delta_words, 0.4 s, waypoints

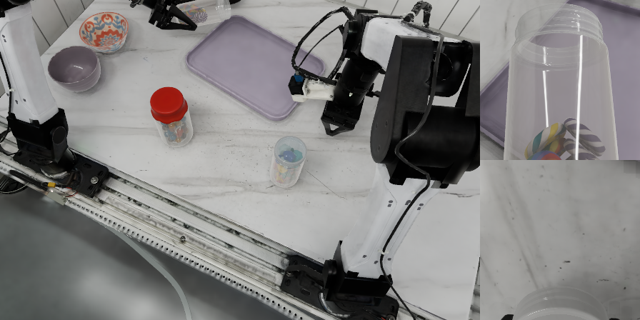R 204 637 418, -5 100 0, 34 2 94, 56. L -109 577 667, 85 53 -6, -10 4 -99, 54. Camera 681, 0 89 45, 100 0 0

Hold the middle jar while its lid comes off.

R right 3 down 28 near 1 tipnear 1 tipright 3 close 5 L left 5 down 55 near 9 cw 1 tipleft 17 close 5
